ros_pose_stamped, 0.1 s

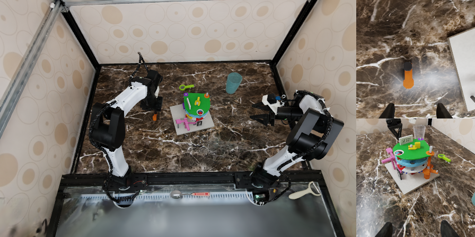R 274 -294 179, 33 87 -38, 94 -35 0, 58. L 349 172 95, 13 -6 -99, -16 -99 4, 48. Camera -150 43 923, 47 1 -88, -2 -100 -2
right_pose: {position: {x: 0.2739, y: -0.2939, z: 0.1793}, orientation: {x: -0.682, y: -0.472, z: -0.461, w: 0.316}}
right_gripper: {position: 0.0577}
left_pose: {position: {x: 0.3489, y: 0.1717, z: 0.0953}, orientation: {x: 0.994, y: -0.080, z: 0.067, w: 0.024}}
left_gripper: {position: 0.0482}

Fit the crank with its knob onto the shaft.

right_pose: {position: {x: 0.2739, y: -0.2939, z: 0.1793}, orientation: {x: -0.682, y: -0.472, z: -0.460, w: 0.317}}
right_gripper: {position: 0.0583}
left_pose: {position: {x: 0.3343, y: 0.1821, z: 0.0818}, orientation: {x: 0.997, y: -0.072, z: 0.036, w: 0.004}}
left_gripper: {position: 0.0486}
